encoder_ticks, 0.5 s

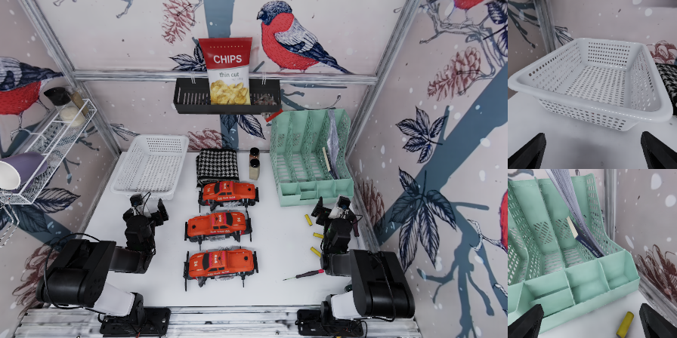R joints -3 84 13 64 13 6, 361 -353 137, 96 -25 -13, -26 -96 -9, 87. L joints -2 87 12 63 -18 -5, 359 339 111, 94 28 -20, 28 -96 2, 87. Camera -117 -41 903, 64 -2 -77, 1 -100 3
2018,3000,2192,2777,2202,2121,87,2029,3042,2188,2767,1838,1990,87

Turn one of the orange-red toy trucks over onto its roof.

2119,2735,2193,2424,2166,2014,87,2029,3042,2188,2767,1838,1990,87
